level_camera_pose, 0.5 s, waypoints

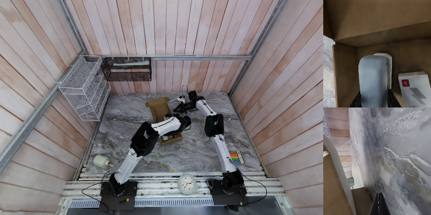R 102 846 661, -89 45 -2, 44 89 13, 0. L 18 837 460, -42 85 32, 90 36 24, 33. Camera 878, 0 77 64, 100 1 0
R525711415411545498544589513000 L505709365458585532590536524033

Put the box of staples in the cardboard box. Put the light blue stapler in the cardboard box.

R525711415411545497544589512000 L503710365458586530590535524017
